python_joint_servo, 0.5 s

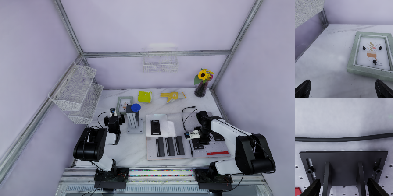R joints 9 83 44 -51 0 -84, 215 -269 44, 0 0 -100, 100 5 0, 67. L joints -2 91 19 52 -21 0, 375 347 95, 89 32 -33, 29 -95 -12, 95. Camera -117 64 879, 65 3 -76, 2 -100 -3
right.servo_j([0.152, 1.448, 0.771, -0.885, -0.002, -1.473])
right.gripper.move(0.067)
left.servo_j([-0.033, 1.590, 0.328, 0.907, -0.363, 0.000])
left.gripper.move(0.095)

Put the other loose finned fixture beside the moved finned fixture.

right.servo_j([0.154, 1.464, 0.774, -0.882, -0.007, -1.462])
right.gripper.move(0.068)
